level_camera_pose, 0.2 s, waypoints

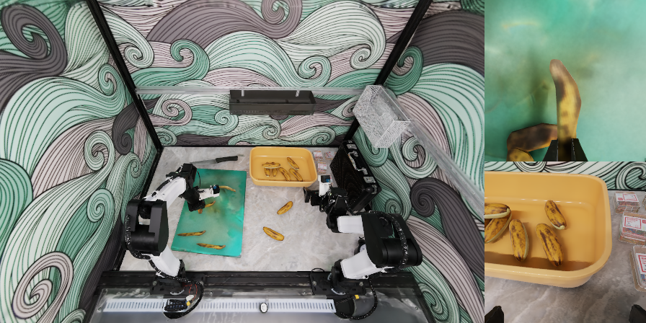R 348 804 518, -14 39 91, 99 3 13, 93. L -185 828 437, 23 97 8, 35 0 -94, 9. Camera 892, 0 76 65, 100 0 0
R587701380486539591599503513093 L454707359523597508535500406009

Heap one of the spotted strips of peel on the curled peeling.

L447706365523597509537500407003
